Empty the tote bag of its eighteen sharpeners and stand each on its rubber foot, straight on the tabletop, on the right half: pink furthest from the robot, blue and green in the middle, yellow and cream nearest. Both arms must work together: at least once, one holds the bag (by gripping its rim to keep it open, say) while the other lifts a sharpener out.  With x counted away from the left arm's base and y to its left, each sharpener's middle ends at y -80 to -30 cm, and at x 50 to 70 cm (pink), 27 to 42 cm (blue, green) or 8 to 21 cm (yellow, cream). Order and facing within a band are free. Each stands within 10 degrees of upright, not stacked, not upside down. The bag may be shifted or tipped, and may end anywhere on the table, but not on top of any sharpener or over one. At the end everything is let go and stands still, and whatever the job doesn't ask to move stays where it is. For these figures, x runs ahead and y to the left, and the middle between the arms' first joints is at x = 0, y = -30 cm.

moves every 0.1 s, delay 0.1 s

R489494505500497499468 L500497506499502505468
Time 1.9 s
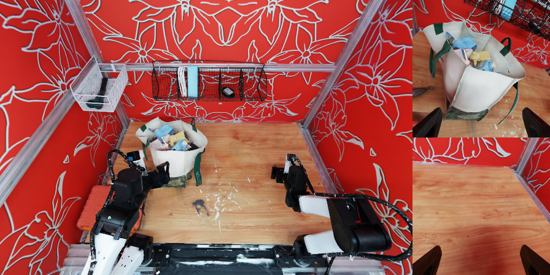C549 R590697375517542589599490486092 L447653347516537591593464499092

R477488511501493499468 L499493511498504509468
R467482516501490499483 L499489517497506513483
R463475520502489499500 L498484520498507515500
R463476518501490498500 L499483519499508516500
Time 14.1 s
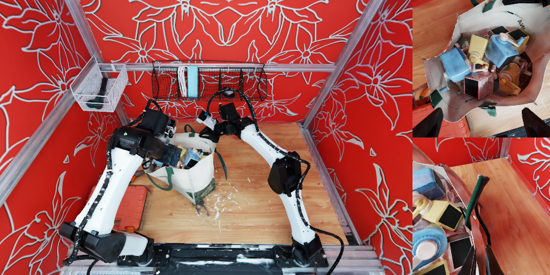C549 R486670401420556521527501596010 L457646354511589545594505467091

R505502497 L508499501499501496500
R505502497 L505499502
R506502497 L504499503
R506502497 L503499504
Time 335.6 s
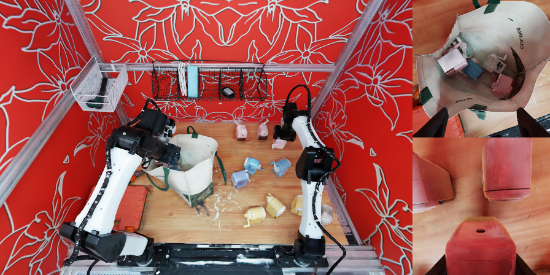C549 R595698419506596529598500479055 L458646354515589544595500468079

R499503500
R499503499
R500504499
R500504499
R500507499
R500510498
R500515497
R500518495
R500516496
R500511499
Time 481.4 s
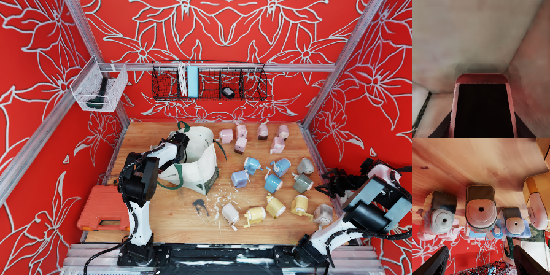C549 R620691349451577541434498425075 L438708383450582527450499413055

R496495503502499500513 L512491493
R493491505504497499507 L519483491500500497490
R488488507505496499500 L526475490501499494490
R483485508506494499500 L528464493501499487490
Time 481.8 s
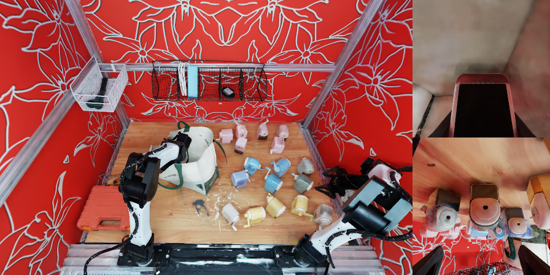C549 R621689350453577544434503425087 L441708381451584525449496414055

R477484508505493501500 L527456496502498481490
R472485506504492502500 L526449497502498476490
R470486505504491503500 L527448496502498473490
R470486504504491503500 L527451494500498472490
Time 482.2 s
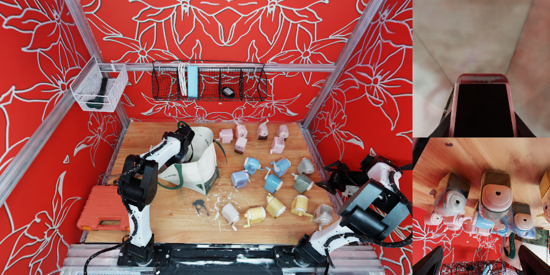C549 R620684354457575550437514424087 L451698382467591525448505415055

R470486504504491503500 L526454493498498472490
R470486504504491503500 L527454493498499471490
R470485505505491503500 L528452493498499471490
R471485505505491503500 L530451492498499470490
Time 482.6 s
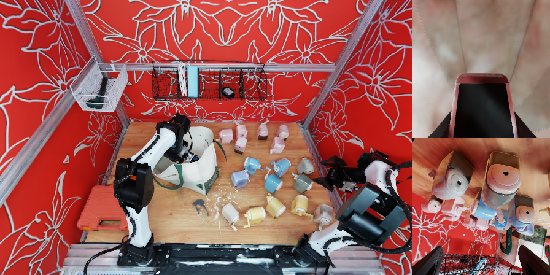C549 R615679357456572553442522422087 L458686382491597523451516414055

R472486505506491503500 L530450492499499469490
R472486505506491502500 L531451491498500469490
R472486504506491502500 L532453491498500469490
R471485504506490502500 L533451492498500469490
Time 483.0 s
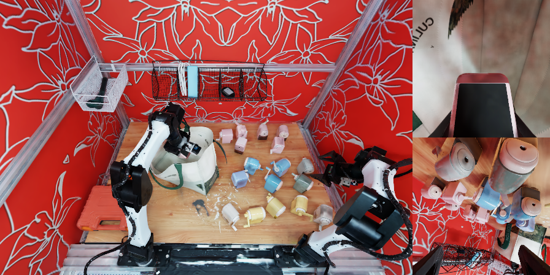C549 R611673360455569557447531421087 L466673382516596522457527414055

R472485505507490502500 L534453493497500468490
R472485505507490502500 L534454493496500468490
R472484505508490501500 L534457495495501468490
R473483506509489501500 L534457495495501467490
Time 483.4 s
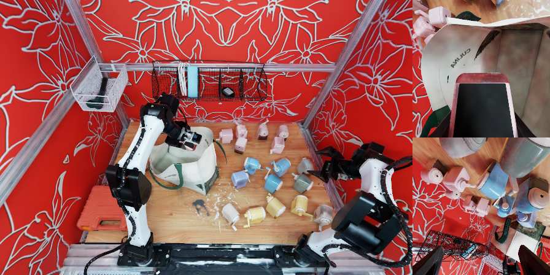C549 R606668362453564560452539421087 L474660381542588521465537414055

R473483506509489501500 L534456495495501467490
R474483507510489501500 L535454495495499468490
R473484506510489500500 L536452497495497469490
R474483506510489500500 L538455499493491472490
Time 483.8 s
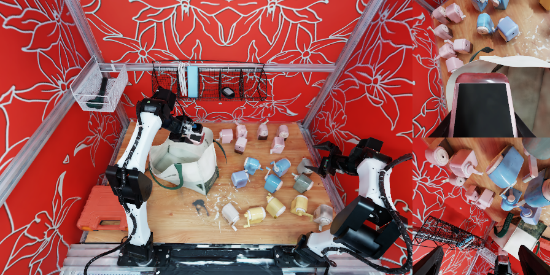C549 R602662365450558564459549423087 L482649380563576518476541412055

R474484506510489499500 L540457502492487475490
R475485506510489499500 L543458503491484477490
R476485505510489499500 L545457501491482477490
R476484505510489499500 L543457501490481477490
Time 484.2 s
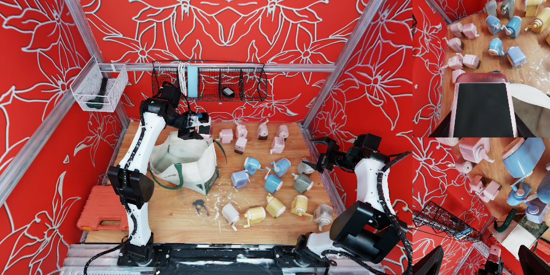C549 R598656367448552567466560427087 L492643382572566520496533406055

R476484505510488499500 L540455500490481477490
R476485505511488498500 L539454502491481477490
R476485505511488498500 L537457502491481477490
R476486504511488498500 L536461503490481478490
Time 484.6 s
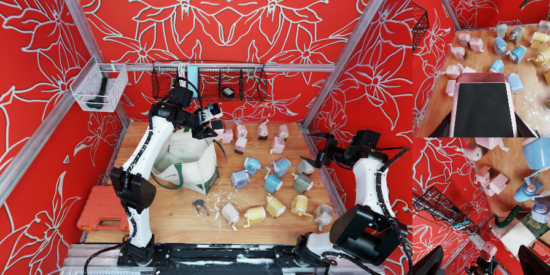C549 R594650370444546569474569433087 L505638381578558523517516403055

R476486504511488497500 L535462504491481477490
R477486504511489497500 L534462505492481477490
R477486504511489497500 L533462504492481477490
R477486503511489497500 L532460504493481476490
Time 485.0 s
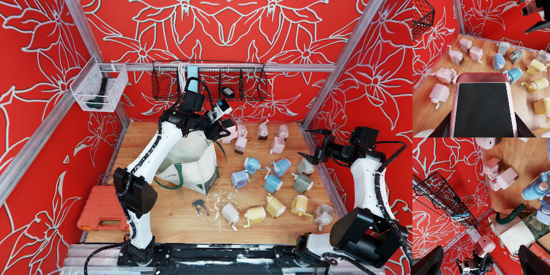C549 R591645372441540570481577440087 L516638381581553528535496406055

R477487503511488496500 L530460504493482475490
R477487503512488496500 L527460504493482474490
R477487503512488496500 L526458505494482473490
R477488502512489496500 L524457505494483472490
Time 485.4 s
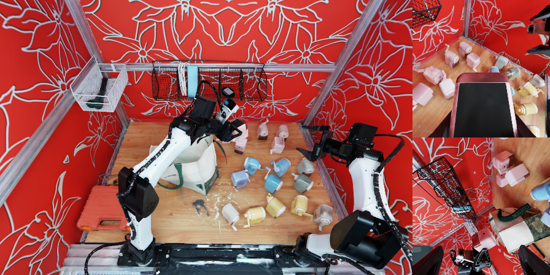C549 R587641373438535570489585448087 L526640381582547533549475416055

R477488502512489496500 L523456504495483471490
R477488502512489495500 L521454504495484471490
R477490501511489495500 L519453503495484470490
R478491501511489495500 L517452503496485469490
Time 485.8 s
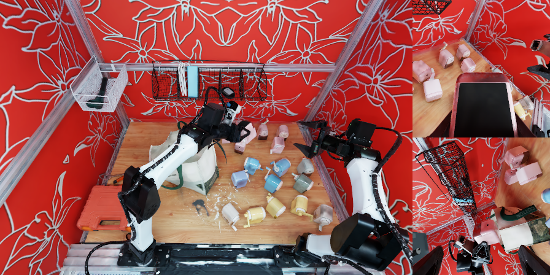C549 R583636374435529570497591458087 L534642382582540540556454431055

R478490501512489495500 L516454503496485469490
R477489501512489495500 L513454502495486468490
R477488500513489495500 L512452502496486467490
R477489500513489494500 L510452502496487467490
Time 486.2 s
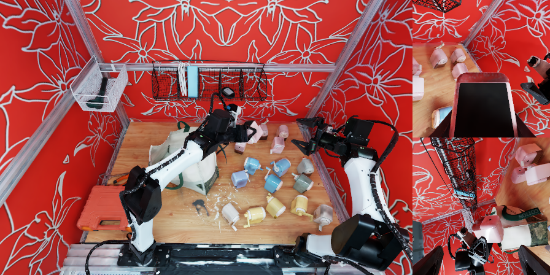C549 R579633375431525568504595469087 L540642382583531547555435447055

R477489499513489494500 L508453502496487467490
R477490499513489494500 L506454502495488466490
R477490499513489494500 L504457501495488466490
R477490499513489495500 L503459501495489466490
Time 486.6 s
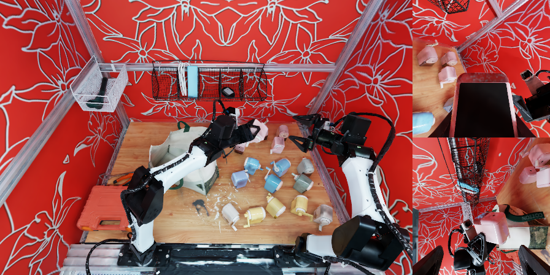C549 R575629376428521566511598481087 L544640382582520554545419462055

R477490498513490495500 L502460500495490466490
R481494498509492496500 L500460501499492471490
R482496498508492496500 L498462501499493472490
R483498498507493496500 L497465501499494474490
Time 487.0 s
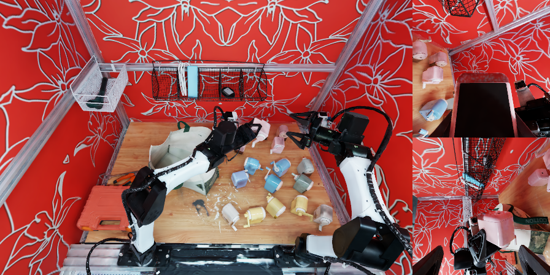C549 R572625376425517564516598493087 L545638382579510560530408475055

R483498498507493497500 L498469500499495475490
R483498498507493497500 L498471498498495473490
R484498498506493497500 L498472497496495470490
R485501498504494498500 L496471496495495467490
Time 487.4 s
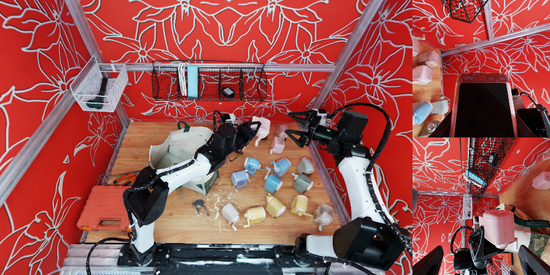C549 R570623376423515563519598500087 L545637383577503564516403484055

R487503498502494498500 L494469497495494466490
R489504498501495499500 L492467497496495467490
R489504498500496499500 L490466496498495469490
R490505499499496499500 L491467496501497475490
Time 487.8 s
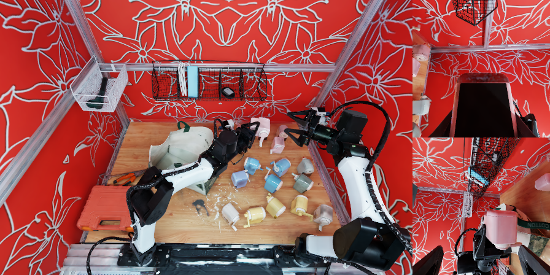C549 R569622376423514562520598504087 L545637383573494569496400496055

R490505499499496499500 L492469496503498481490
R492505499499497500500 L494471496505499485490
R495506500 L494474495506499488490
R498506501 L495475495506499489490
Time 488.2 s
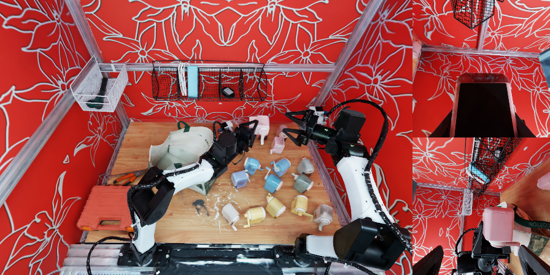C549 R566622375421514560521598506087 L545635383570489571486401499055

R499506501 L496477495506500490490
R500506501 L496478495506500492490
R500506501 L497481495505500493490
R500506501 L497485496504500495490
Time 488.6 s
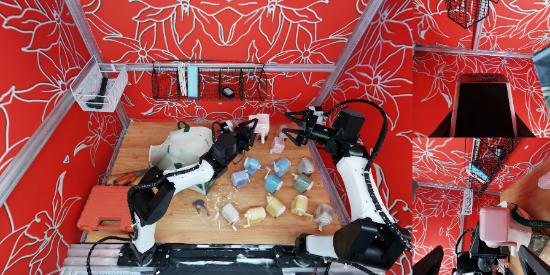C549 R566622375421513559521598506087 L544633383569484571481402497055

R500506501 L498488497503500496490
R500505501 L498491498502500498490
R500502501 L498494499
L499497500
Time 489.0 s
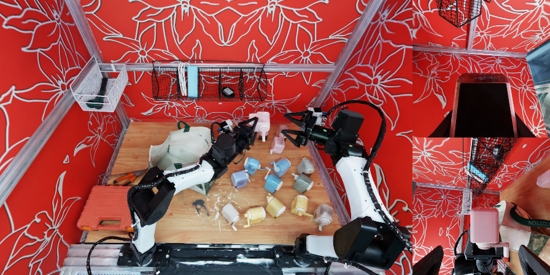C549 R566624376421514559521598505087 L544630382568480570477403494055

L499497500
L499497499
L499498499
L499498500
L499498500
L499498500
L499498500
L499498500
L499498500
L499498500
L499498500
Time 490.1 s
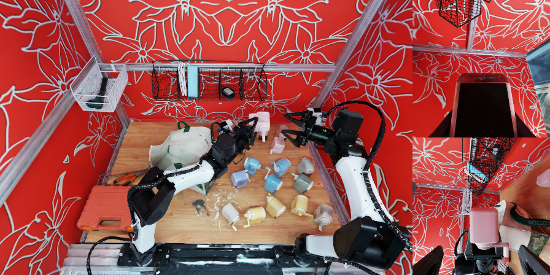C549 R566624376420514559520598504087 L544630382568480570477403494055

L499497500
L499498500
hold
hold
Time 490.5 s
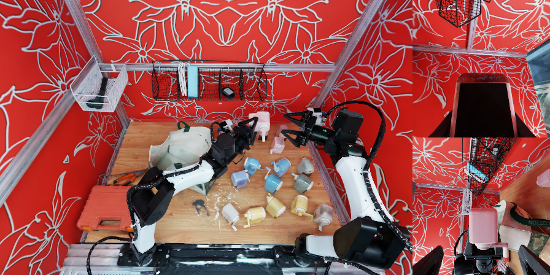C549 R566624376420514559520598504087 L544630382568480570478403494055

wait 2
R493502503
R486504507
R477507513501502499500
R474511518501504499500
R475512523500505499500
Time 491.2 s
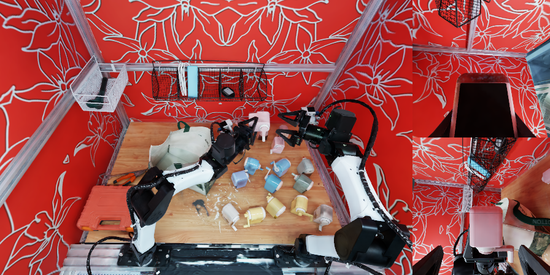C549 R559624376419514556520598505087 L544630382568480570478403494055

R478510527501506500500
R482506528501506500500
R484504527502506500500
R489500522503506500500
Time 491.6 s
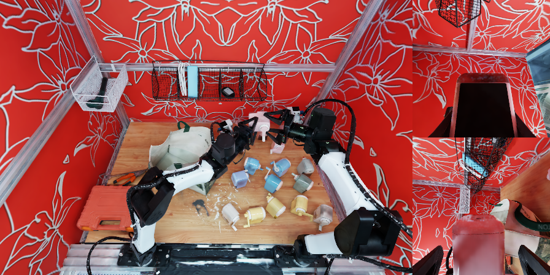C549 R549629382418516556521598502087 L544630382568480570478403494055

R493495518504505499500
R499490512505505500500
R502488509505504500500
R504489506505504500460
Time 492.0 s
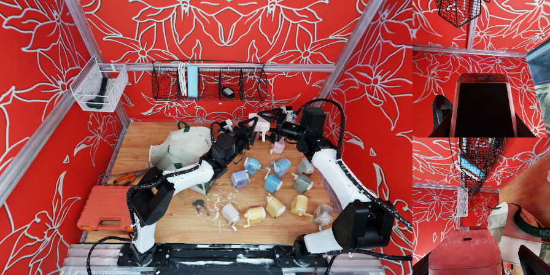C549 R546631386420517557521598501087 L544630382568480570478403494055

R503491505504503500460
R503492505503503500460
R503496504502503499460 L500495499
R503495503502503500460 L500495499
